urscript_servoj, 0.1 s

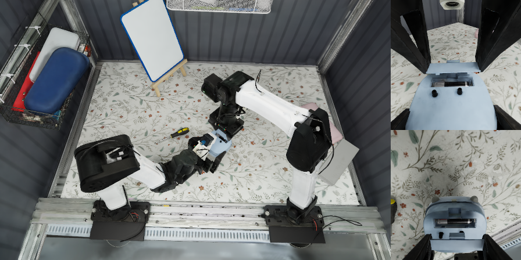R joints 43 111 101 -81 -1 86, 256 -53 145, -5 1 -100, -68 -73 3, 54. L joints -65 93 21 57 -23 -4, 221 -19 107, 72 -64 -26, -66 -75 -1, 88. Camera -169 45 885, 51 0 -86, 3 -100 1
servoj([0.7511, 1.9321, 1.7556, -1.4120, -0.0261, 1.5073]) # right
rq_move(108) # right
servoj([-1.1350, 1.6281, 0.3581, 0.9967, -0.4005, -0.0746]) # left
rq_move(14) # left

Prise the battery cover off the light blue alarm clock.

servoj([0.7226, 1.8832, 1.7263, -1.4096, 0.0029, 1.3669]) # right
rq_move(115) # right
servoj([-1.1333, 1.6276, 0.3524, 0.9856, -0.3975, -0.0741]) # left
rq_move(126) # left
